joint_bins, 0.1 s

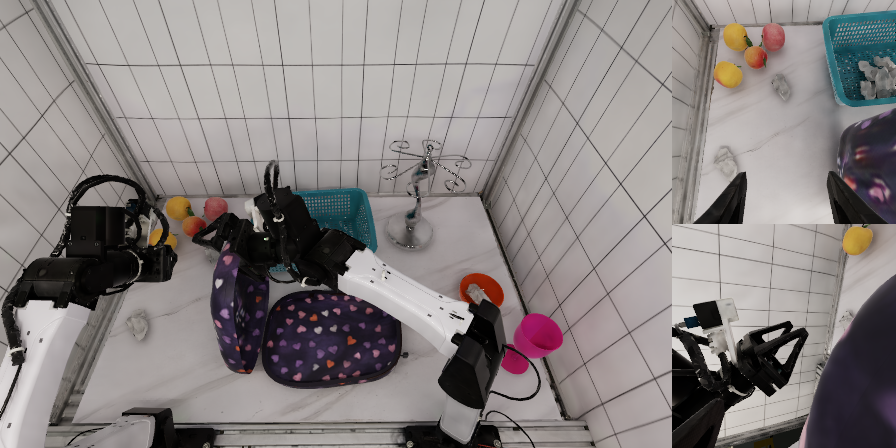R joints 54 101 101 -21 -23 72, 260 160 358, 19 92 -34, 8 -36 -93, 92. L joints -2 64 78 -63 -1 -1, 286 299 298, 65 0 -76, -1 -100 -1, 56. Camera -125 -58 887, 64 0 -76, -1 -100 0

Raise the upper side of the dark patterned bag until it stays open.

129 130 131 126 129 128 253 126 140 122 142 122 117 172
